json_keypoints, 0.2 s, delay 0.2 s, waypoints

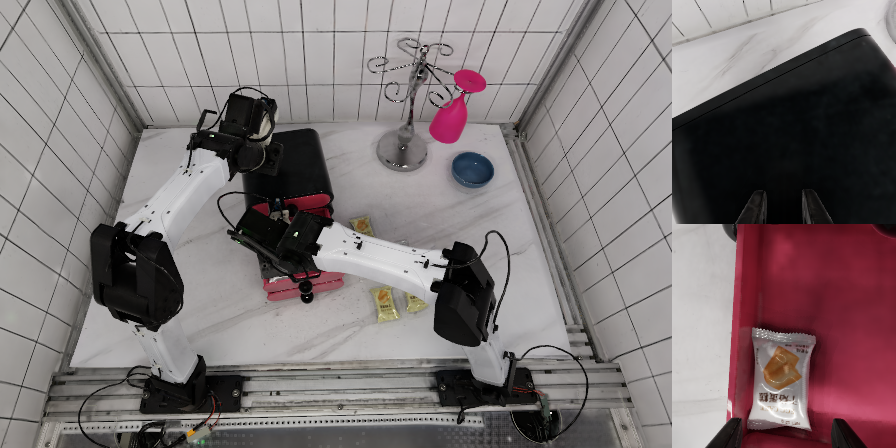R 240 119 140, 35 21 -91, 23 -96 -13, 52. L 469 149 201, 60 -19 -78, -31 -95 0, 22. Camera -109 22 884, 50 -2 -86, -3 -100 1
{"right": {"points": [197.6, 93.2, 249.5, 231.3, 153.2, 144.9, 248.0, 84.2, 135.2]}, "left": {"points": [397.3, 172.5, 293.7, 462.7, 129.2, 200.5, 475.8, 169.4, 200.5]}}

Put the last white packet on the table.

{"right": {"points": [203.7, 93.0, 230.3, 236.7, 152.8, 125.2, 253.6, 82.8, 115.7]}, "left": {"points": [398.3, 170.4, 275.3, 457.2, 129.0, 177.0, 470.6, 169.3, 177.2]}}
